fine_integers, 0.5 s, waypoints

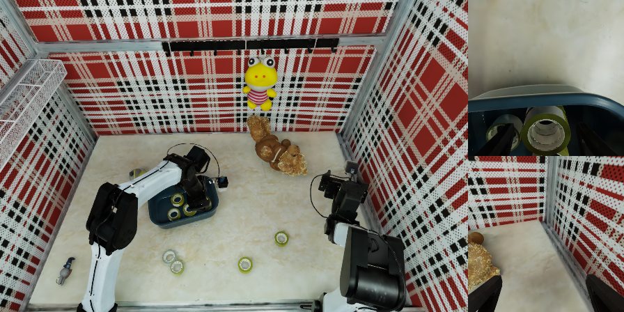R 414 -433 151, 91 -34 -24, -34 -94 4, 86. L 392 49 40, 4 -24 -97, -98 -20 1, 64. Camera -101 -70 904, 63 1 -78, -1 -100 -1
41386,-43339,15145,22709,-3656,17631,8640,39244,4948,3995,23048,-18720,2685,6366

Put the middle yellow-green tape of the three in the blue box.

41363,-43367,15131,22708,-3656,17629,8640,36177,3067,15318,24561,-16066,6635,6414
